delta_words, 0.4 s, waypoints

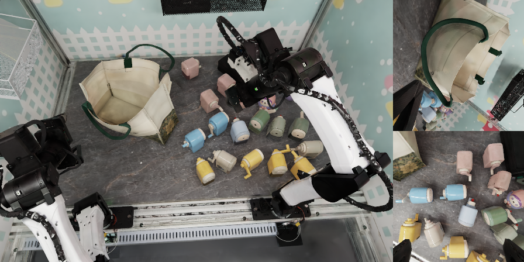R 135 557 432, -24 87 42, 83 -4 55, 94. L -350 593 324, -7 56 83, -18 -82 54, 94. Camera 873, 0 87 49, 100 0 0

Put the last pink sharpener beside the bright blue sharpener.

R left 1 down 2 tipnear 1 open 1 L right 0 tipaway 0 open 1
